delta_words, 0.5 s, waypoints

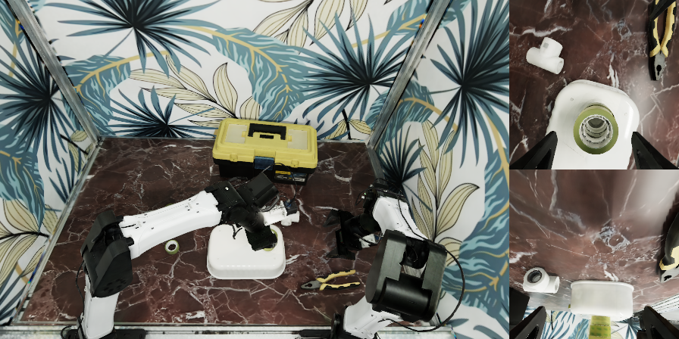R 241 798 375, -50 86 7, -3 7 -100, 89. L 56 744 369, 44 89 11, 28 -2 -96, 75. Camera 883, 2 78 62, 100 -3 0

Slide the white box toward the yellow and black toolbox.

R right 0 tipaway 0 open 1 L left 41 up 53 near 51 tipnear 5 ccw 46 tipleft 6 open 2
